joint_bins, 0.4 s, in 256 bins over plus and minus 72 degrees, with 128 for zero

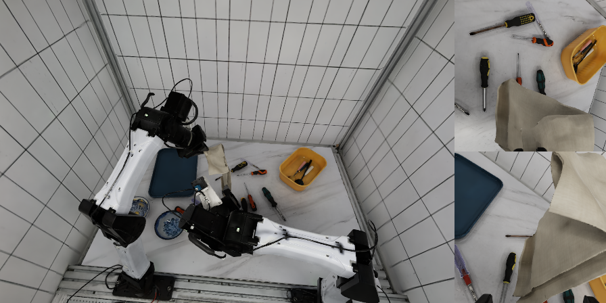R joints 78 100 94 -49 58 20, 223 66 289, 90 13 -41, 33 -82 46, 61. L joints -19 102 127 -83 17 -48, 362 127 338, 37 -45 -81, 29 -77 56, 9. Camera -107 21 857, 67 4 -74, 8 -100 2

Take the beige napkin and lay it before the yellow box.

129 130 130 128 138 102 165 128 128 128 128 128 128 0
